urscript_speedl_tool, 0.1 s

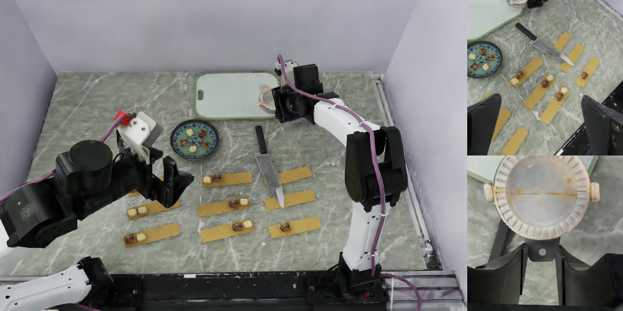R 169 861 679, -29 71 64, 90 -1 43, 30. L -101 604 345, 66 32 68, 74 -13 -65, 88. Camera 955, 2 85 52, 100 -3 0

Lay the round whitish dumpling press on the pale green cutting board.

speedl(in_tool([0.095, 0.034, 0.098, 0.09, -0.05, -0.11]), a=5) # right
rq_move(200) # right
speedl(in_tool([0.000, 0.000, 0.000, 0.00, 0.00, 0.00]), a=5) # left
rq_move(0) # left
